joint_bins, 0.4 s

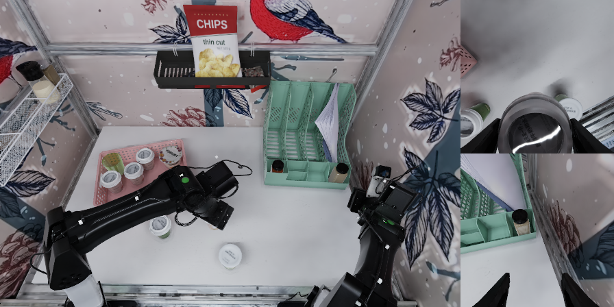R joints -39 65 43 -15 -16 -12, 301 -478 187, 77 -24 -59, -30 -95 -1, 54. L joints -57 102 97 -67 -8 -25, 233 -16 190, 26 -16 -95, -51 -86 0, 73. Camera -110 -65 877, 64 0 -77, 1 -100 0

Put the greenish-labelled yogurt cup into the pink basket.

128 128 128 128 128 128 162 191 97 96 131 136 151 206
